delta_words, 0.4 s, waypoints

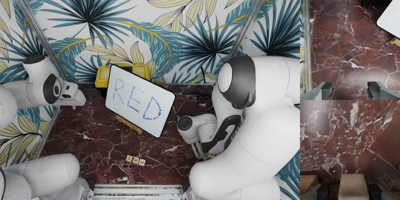R 274 859 366, 39 92 8, -19 0 98, 46. L -389 620 440, 0 100 0, 100 0 -2, 44. Camera 882, 1 79 62, 100 -2 0

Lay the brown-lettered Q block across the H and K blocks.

R right 2 away 4 tipaway 0 open 1 L right 0 close 1
